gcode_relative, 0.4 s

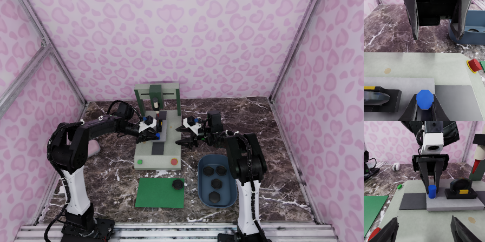R 396 -12 124, -10 99 -14, 100 9 -3, 67. L 404 98 96, 10 -86 -49, -99 -11 0, 19. Camera -123 -116 898, 62 10 -78, 12 -99 -3

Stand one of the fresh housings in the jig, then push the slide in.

T1 G91 G1 X0.7 Y0.4 Z-0.7 A0.0 B0.0 C0.0 S68.3
T2 G91 G1 X11.2 Y1.2 Z-0.8 A0.0 B0.0 C0.0 S13.8
